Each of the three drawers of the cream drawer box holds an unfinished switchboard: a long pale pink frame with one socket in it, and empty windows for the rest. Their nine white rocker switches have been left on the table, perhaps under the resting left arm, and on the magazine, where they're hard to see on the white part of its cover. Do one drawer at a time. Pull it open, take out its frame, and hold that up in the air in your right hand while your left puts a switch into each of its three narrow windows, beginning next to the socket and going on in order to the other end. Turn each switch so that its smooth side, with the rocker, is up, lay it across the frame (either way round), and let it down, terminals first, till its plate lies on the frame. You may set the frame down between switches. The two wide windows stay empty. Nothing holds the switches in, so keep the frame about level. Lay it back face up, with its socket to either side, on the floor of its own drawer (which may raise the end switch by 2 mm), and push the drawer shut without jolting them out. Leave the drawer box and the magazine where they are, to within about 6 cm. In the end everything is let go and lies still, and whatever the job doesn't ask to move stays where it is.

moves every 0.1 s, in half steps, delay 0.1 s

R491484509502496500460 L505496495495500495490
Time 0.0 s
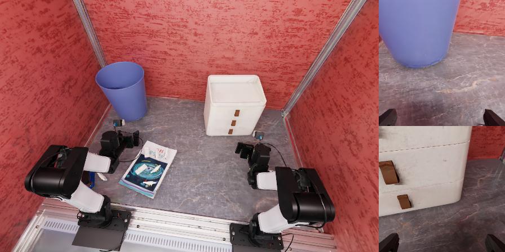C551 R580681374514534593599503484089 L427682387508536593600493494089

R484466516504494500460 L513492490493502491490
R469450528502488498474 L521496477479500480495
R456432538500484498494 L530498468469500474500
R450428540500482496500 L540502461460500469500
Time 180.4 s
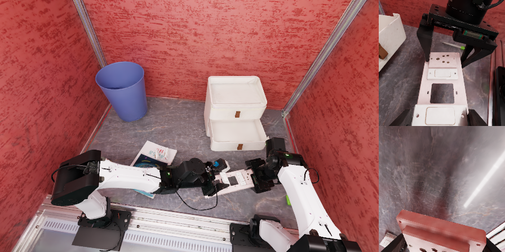C551 R567678324481596519523523405070 L540666319589541520524496403056

L504530498499502494490
L502522496
L500514496
L498510496
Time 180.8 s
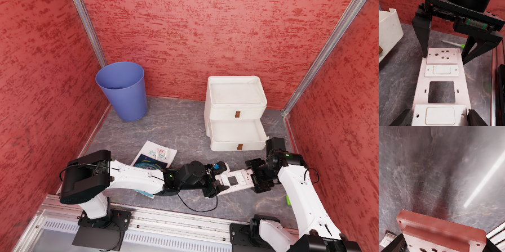C551 R567678324481596519523523405070 L541670319590540520524495403056

L498510498
L496516497
L496520497
L496520497
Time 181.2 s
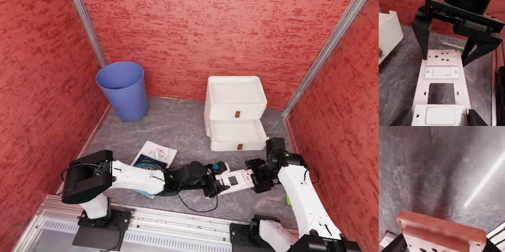C551 R567678324481596519523523405070 L541670319590538520523495403056

L496520497
L496520497
L494522497
L494522497
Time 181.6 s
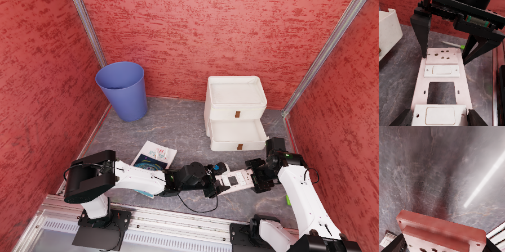C551 R567678324481596519523523405070 L542671319590538520523495403056

L494518497
L494514497
L494510497
L494512497
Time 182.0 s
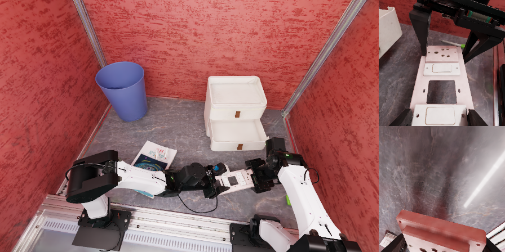C551 R567678324481596519523523405070 L542672319590538520523495403056

L494512497
L494512497
L496510498
L496510498
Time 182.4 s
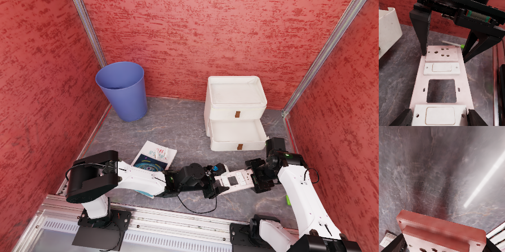C551 R567678324481596519523523405070 L541673319591537520523495403056

L498508498
hold
hold
hold
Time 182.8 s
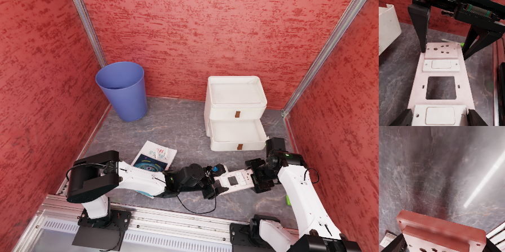C551 R567678324481596519523523405070 L541674319590538519523495403056

L500498500500500500514
L500498500500500500514
L500498500500500500513
hold
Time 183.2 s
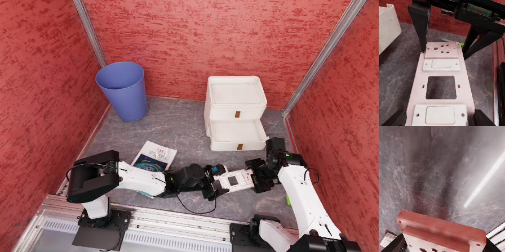C551 R567678324481596519523523405070 L541674319590538519523495403069

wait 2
L494478499502498504500
L486460500505496505500
L459450495506494517510
L439440493509492523510
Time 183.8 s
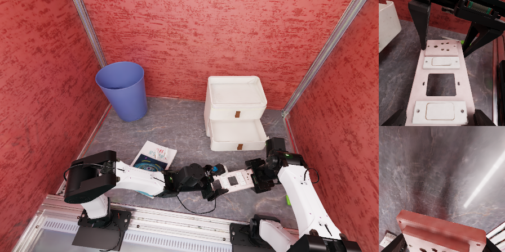C551 R567678324481596519523523405070 L538673318588543520524495403073

L443444495509492521506
L433456498511492523500
L423474499509492527500
L409480497510492531500
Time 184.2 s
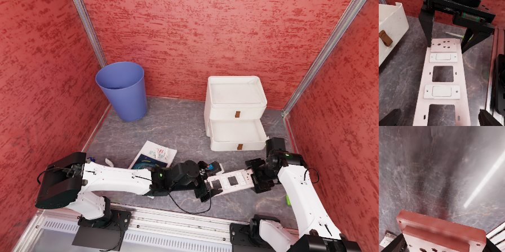C551 R567678324481596519523523405070 L529665317583551523527500404079

L431480498509494523500
L426490505511494527500
L419498512512494533500
L415494516512494535500
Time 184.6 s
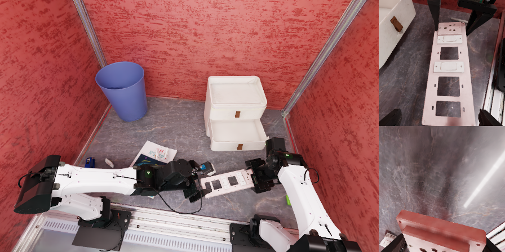C551 R567678324481596519523523405070 L518664316575561526528506404079

L415492530514494537500
L417500546517496540500
L429506547514496537500
L432516553513498539500
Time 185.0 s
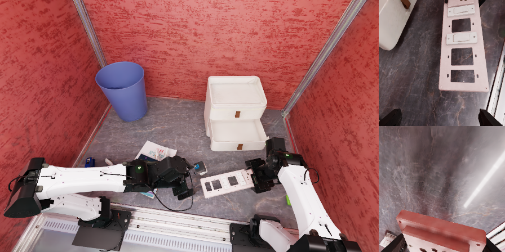C551 R567678324481596519523523405070 L507666320562572531528516405079

L436518554511502539500
L444516555510502535500
L444524555505504538500
L444532553501506540500
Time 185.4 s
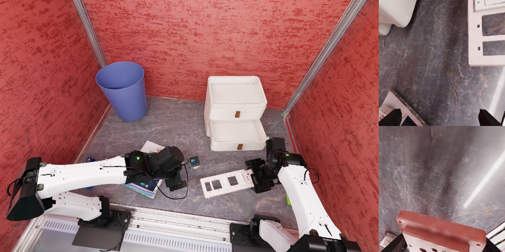C551 R567678324481596519523523405070 L498669328548581534526523406079

L446530553498506536500
L446530553494508535500
L444530551490508535500
L448528551488508534500
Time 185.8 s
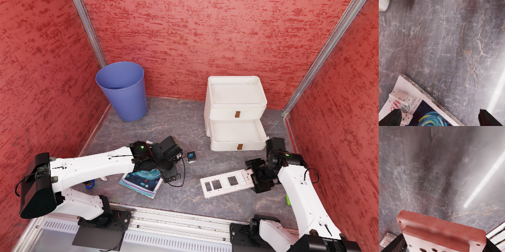C551 R567678324481596519523523405070 L489675338532590531522525406079

L446530551483506530500
L441532549481506528500
L445530543481506526500
L446528541479504525500
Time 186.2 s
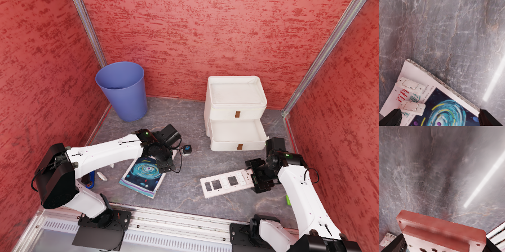C551 R567678324481596519523523405070 L481681348518596523520520404079

L448528540477502523500
L450526538476500521500
L452524534476500519500
L460520523480504517500
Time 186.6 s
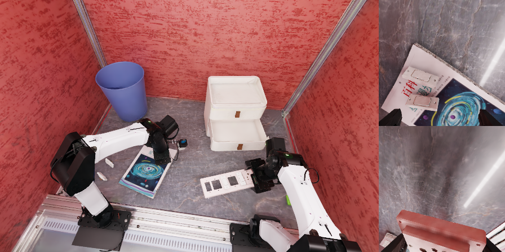C551 R567678324481596519523523405070 L474686356508599514521512403079

L466516516482506514500
L469512510483506512500
L471510510483506512500
L478506505487506510500
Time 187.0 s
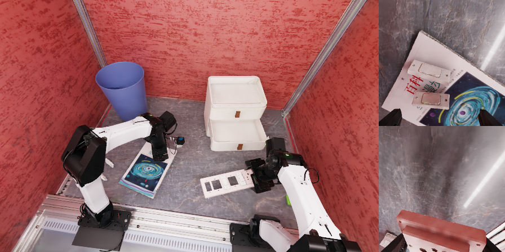C551 R567678324481596519523523405070 L470689360502600508520507402079

L480506502489504507500
L480506498489504507500
L478506503489502507500
L478506505489502507500
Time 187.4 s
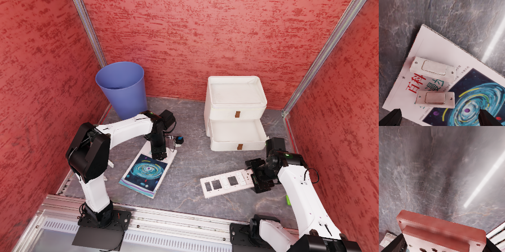C551 R567678324481596519523523405070 L469690361500600505519505402079

L478506505487502508500
L478506505487504508500
L482504500489504507500
L485502494491502505500
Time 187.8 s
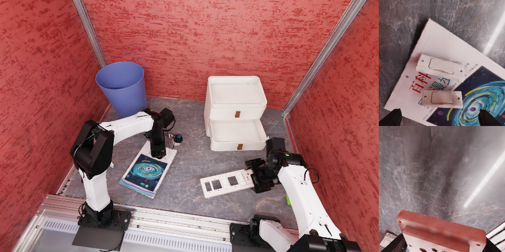C551 R567678324481596519523523405070 L467691364498600502518502402079

L487500490493502505500
L489498491492502503500
L489498491492502503500
L489498491492502503500
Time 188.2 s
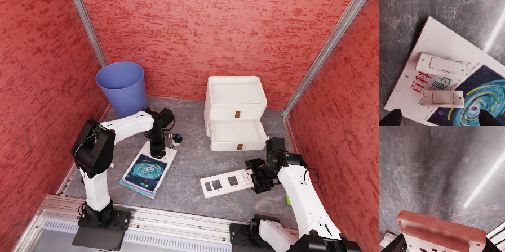C551 R567678324481596519523523405070 L467691363498600501517502402079

L491500493494500503500
L493500495
L498500496
hold
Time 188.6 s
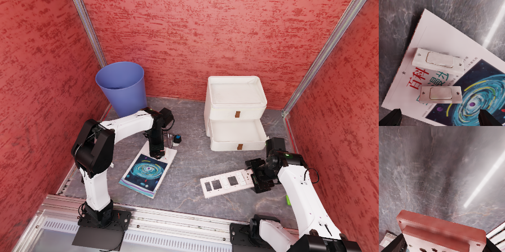C551 R567678324481596519523523405070 L465691362496600499517499402079

hold
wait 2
L500510502
L500520502
L500526502
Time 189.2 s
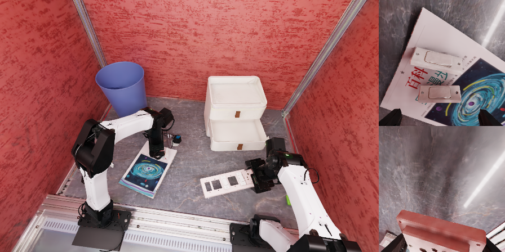C551 R567678324481596519523523405070 L465691363496600498517499402079

L498530500
L498530498
L498528498
L498524498
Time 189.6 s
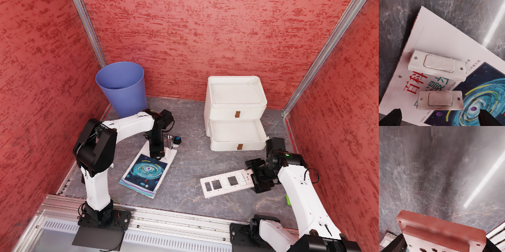C551 R567678324481596519523523405070 L465694363496600498518499402079

L498524498500498500500
L498524498
L498524498
L498524496
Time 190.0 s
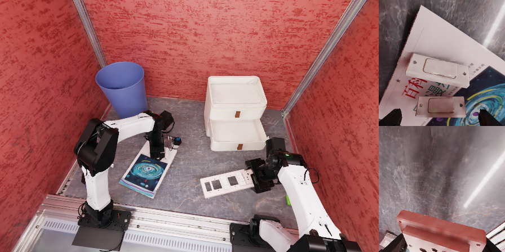C551 R567678324481596519523523405070 L465696363496600498518499402079

L498522496
L498518496
L498516496
L498512496
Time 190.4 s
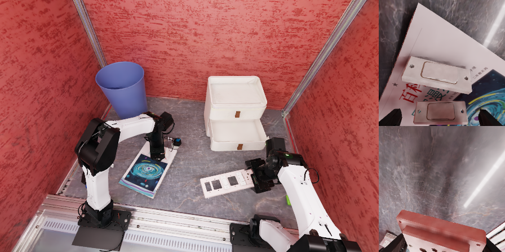C551 R567678324481596519523523405070 L465698363496600498518499402079

L498512496
L498512496
L498512496
L498510496
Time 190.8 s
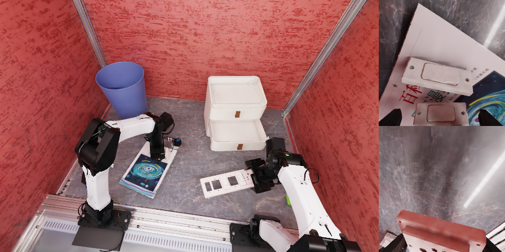C551 R567678324481596519523523405070 L465699363496600498518499402079

L500504498
hold
hold
hold
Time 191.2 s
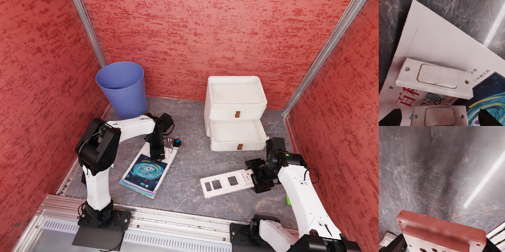C551 R567678324481596519523523405070 L465699363496600498518499402079

hold
L500500500500498500460
L500500500500498500460
L500500500500500500460
L500500498500500500460
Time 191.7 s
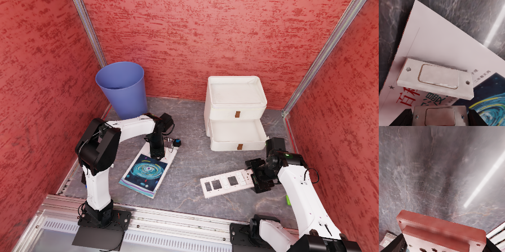C551 R567678324481596519523523405070 L465699363496600498519499402056

L500500500500500500460
L500500500500500500460
L502482504506500497490
L505464507509500493490
L513444494515498488490
L520422481520498483490
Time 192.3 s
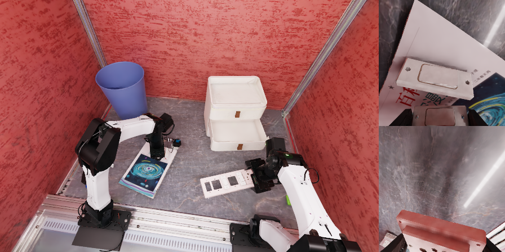C551 R567678324481596519523523405070 L465699362497600499519500402056

L539412471529494474490
L561414469536494465490
L576422461537492459490
L582422462537490453490
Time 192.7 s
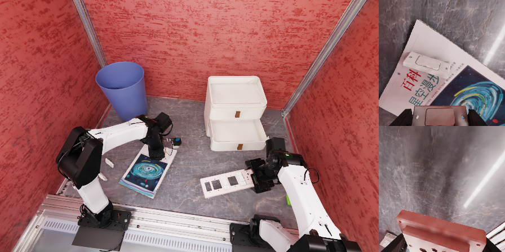C551 R567678324481596519523523405070 L470688356509599513522511403056

L584416460536488447490
L586410457533488442490
L585406451529492438490
L587404449525494437490
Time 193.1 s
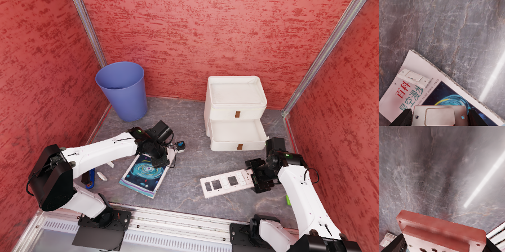C551 R567678324481596519523523405070 L480678345530592526528518406056

L584404448520498435490
L582404446518500435490
L574408449515502438490
L571410451511502440490
